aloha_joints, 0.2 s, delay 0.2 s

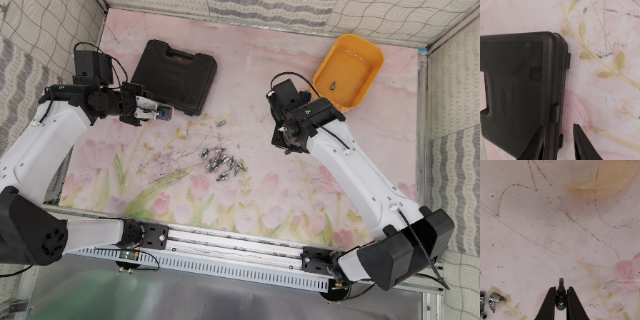R joints 35 109 91 -69 9 41, 321 -116 102, 13 -10 -99, -13 -99 8, 10. L joints 6 93 67 -42 20 101, 370 283 107, 37 -33 -87, -90 8 -42, 30. Camera 140 3 738, 17 2 -99, 14 -99 0
[0.096, 1.622, 1.172, -0.740, 0.356, 1.764, 0.33, 0.607, 1.907, 1.594, -1.197, 0.159, 0.722, 0.11]

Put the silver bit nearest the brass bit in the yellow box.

[0.096, 1.622, 1.172, -0.740, 0.356, 1.764, 0.34, 0.479, 1.980, 1.733, -1.171, 0.174, 0.423, 0.00]
